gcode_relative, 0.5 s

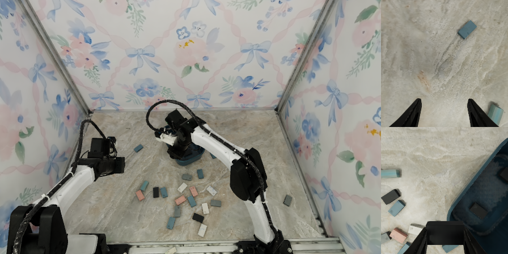R 368 33 136, 15 31 -94, 90 -44 -1, 44. L 332 294 104, 50 0 -86, -1 -100 0, 56. Camera -113 -22 907, 63 -2 -78, -2 -100 0

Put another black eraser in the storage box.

T1 G91 G1 X63.3 Y-14.2 Z-26.3 A-0.1 B-0.1 C-17.9 S32.7
T2 G91 G1 X0.0 Y0.0 Z0.0 A0.0 B0.0 C0.0 S56.7
